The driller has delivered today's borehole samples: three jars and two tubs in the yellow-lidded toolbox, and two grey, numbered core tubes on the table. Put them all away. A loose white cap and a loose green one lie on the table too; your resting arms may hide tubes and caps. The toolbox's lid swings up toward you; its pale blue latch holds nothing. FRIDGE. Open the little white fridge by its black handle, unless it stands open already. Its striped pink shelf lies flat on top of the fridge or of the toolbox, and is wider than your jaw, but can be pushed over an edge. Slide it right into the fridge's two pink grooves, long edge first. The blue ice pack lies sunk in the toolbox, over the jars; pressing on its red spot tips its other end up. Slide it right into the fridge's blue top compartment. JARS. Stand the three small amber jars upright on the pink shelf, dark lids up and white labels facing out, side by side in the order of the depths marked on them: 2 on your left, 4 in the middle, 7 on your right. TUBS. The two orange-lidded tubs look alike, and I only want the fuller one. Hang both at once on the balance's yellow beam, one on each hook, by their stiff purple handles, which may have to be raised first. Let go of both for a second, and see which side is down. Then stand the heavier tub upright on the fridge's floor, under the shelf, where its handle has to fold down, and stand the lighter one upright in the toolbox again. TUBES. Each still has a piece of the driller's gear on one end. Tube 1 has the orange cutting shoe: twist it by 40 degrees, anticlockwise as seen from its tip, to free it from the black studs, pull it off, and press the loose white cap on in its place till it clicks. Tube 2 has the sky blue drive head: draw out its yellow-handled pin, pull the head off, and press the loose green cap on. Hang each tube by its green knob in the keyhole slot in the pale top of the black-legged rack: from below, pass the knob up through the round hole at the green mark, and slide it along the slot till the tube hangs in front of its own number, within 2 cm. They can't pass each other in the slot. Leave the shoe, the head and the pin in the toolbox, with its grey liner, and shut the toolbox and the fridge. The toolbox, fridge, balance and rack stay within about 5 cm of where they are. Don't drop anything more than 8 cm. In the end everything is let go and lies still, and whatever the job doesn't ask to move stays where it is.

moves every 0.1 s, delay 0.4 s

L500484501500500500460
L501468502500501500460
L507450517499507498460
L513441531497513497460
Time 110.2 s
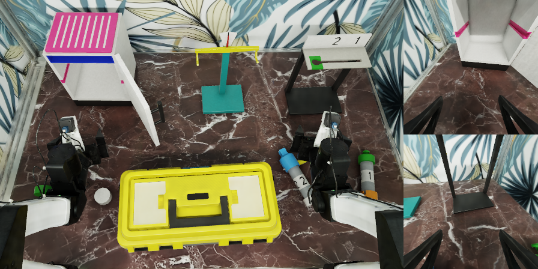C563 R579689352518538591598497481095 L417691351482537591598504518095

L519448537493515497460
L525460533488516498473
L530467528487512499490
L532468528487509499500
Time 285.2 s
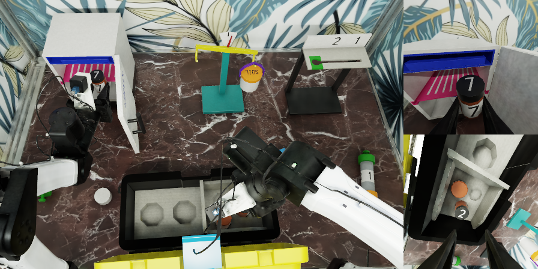C563 R525671301486598514451481585048 L433668377513508599599501487037

R502509492497497498500
R502507492497498498500
R502507492497498498500
R502508491496499498500
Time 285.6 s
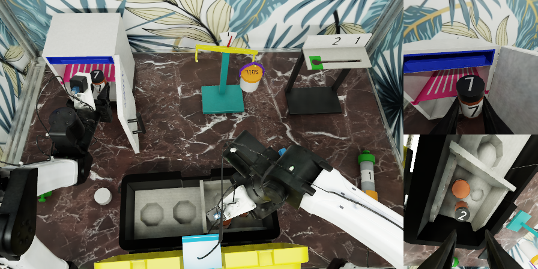C563 R525673301486598515448480583048 L433668377513508599599501487037

R503508491496499498500
R502507492497499498500
R501504493497499499500
R501502495
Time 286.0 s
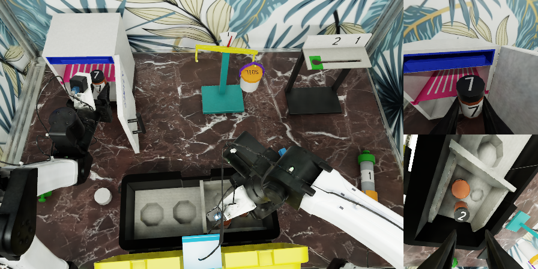C563 R525674301486598515447480582048 L433669377513508599599501487037

R501501497
R501501498
hold
hold
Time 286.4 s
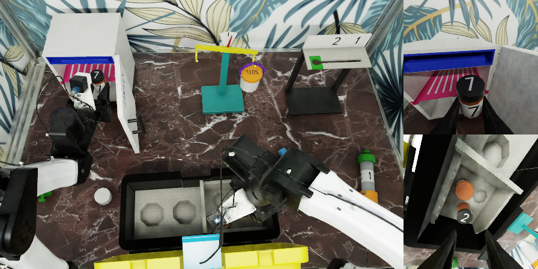C563 R525675300487598514446482582048 L433669377513508599599501487037

hold
hold
hold
hold
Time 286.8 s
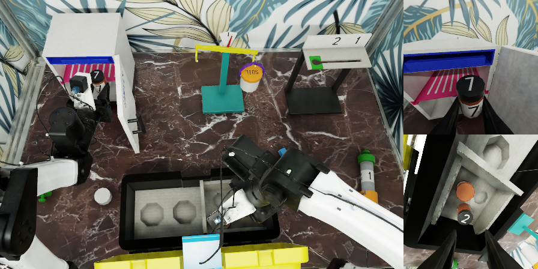C563 R525675299487598513446482582048 L433669377513508599599501487037

R501505500499500498500 L501501506
R501510499497500496500 L501503512
R501516499496500495500 L502501518
R502520499494500493500 L502496521502501500490
R501516500496500495500 L503492522503501500490
R500509501498500497500 L504494522503501500490
R499508500498500498500 L504497523
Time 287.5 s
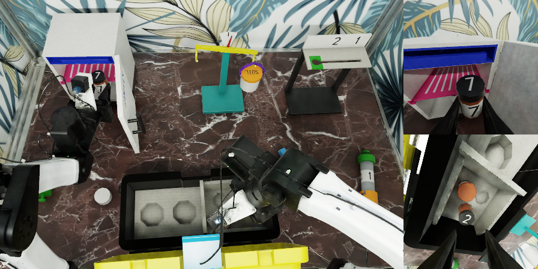C563 R525676299488599511446484582048 L433671378513510599599501487037

R499509501497500497500 L504497521
R499511501497500496500 L504496518502501500490
R499513501497500496500 L504498515
R499511501497500496500 L505501512
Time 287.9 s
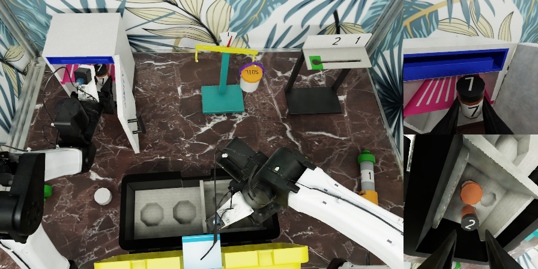C563 R526680298493599507445490583048 L433671385513508599599501487037

R500511501497500496500 L505502510
R500509501497500497500 L504499507
R499509501497500497500 L504498506
R499510501497500497500 L504501504500501500490
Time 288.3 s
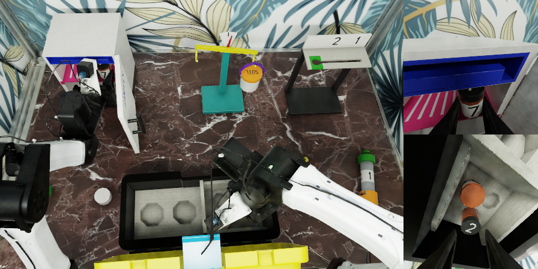C563 R526682298495600505445494583048 L434671390513507599599501487037

R499512501497500496500 L504503504
R499509501498500497500 L504503504
R499506501 L504503503
R499504502 L504504503
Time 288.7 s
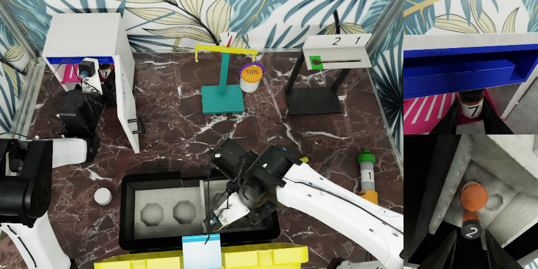C563 R526685298498600502444497583048 L434673392513507599599501487037

R499503502 L504504503
R499503502 L504504503
R499503502 L504504503
R499503502 L504504502
